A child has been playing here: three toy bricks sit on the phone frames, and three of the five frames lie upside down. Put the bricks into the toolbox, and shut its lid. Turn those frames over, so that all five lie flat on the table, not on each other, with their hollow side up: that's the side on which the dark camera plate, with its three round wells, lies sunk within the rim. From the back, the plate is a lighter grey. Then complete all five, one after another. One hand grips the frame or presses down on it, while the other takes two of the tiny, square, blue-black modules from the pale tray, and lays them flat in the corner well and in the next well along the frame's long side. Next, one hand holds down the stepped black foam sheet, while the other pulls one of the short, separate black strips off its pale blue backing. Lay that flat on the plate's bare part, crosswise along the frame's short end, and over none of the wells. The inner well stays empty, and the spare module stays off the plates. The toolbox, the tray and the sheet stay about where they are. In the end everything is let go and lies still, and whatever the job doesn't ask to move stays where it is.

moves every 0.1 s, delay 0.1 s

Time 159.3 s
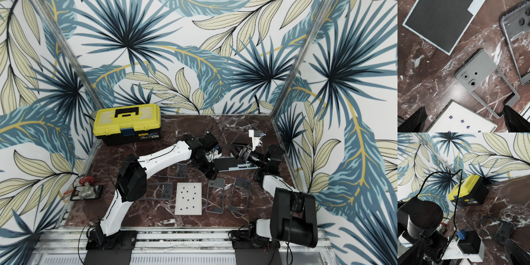C551 R535664366418500557538575554093 L512702345530595496566476429092

R519496502453502534500 L516516455496445521500
R520496503453503534500 L507523466499451521500
R515496503467502524500 L493532485501464520500
R509496503480501515500 L485537502502475518500
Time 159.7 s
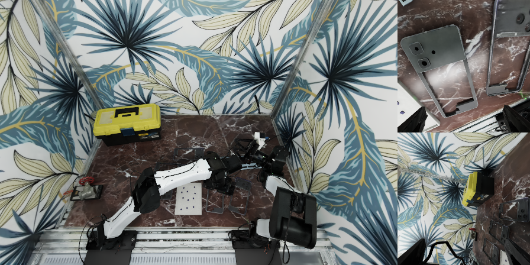C551 R540665366421499561509599513093 L523706325515599497592485465092

R505496502491500507500 L482530511503484514500
R504496503496500503500 L485520513504490510500
R504496503 L490506513505493506500
R504496503 L492500513505495504500
